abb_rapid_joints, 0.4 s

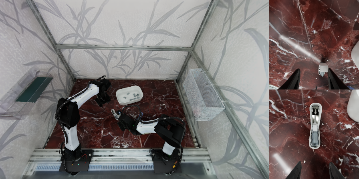R joints 59 97 40 10 12 11, 236 20 45, 53 47 -71, 68 -74 1, 47. L joints -23 113 95 -72 -1 -63, 348 159 112, 2 2 -100, 63 -77 0, 50. Camera -130 -64 901, 63 -2 -78, -1 -100 3
T_ROB_R: MoveAbsJ [58.6,96.6,39.9,10.3,12.1,10.6], vmax, fine, tool0;
T_ROB_R: g_MoveTo 47.4;
T_ROB_L: MoveAbsJ [-22.7,112.7,95.2,-71.7,-1.3,-62.6], vmax, fine, tool0;
T_ROB_L: g_MoveTo 49.9;

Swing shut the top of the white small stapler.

T_ROB_R: MoveAbsJ [61.4,97.6,26.6,38.3,17.7,10.4], vmax, fine, tool0;
T_ROB_R: g_MoveTo 48.1;
T_ROB_L: MoveAbsJ [-25.4,119.6,103.2,-76.5,4.7,-67.2], vmax, fine, tool0;
T_ROB_L: g_MoveTo 50.1;
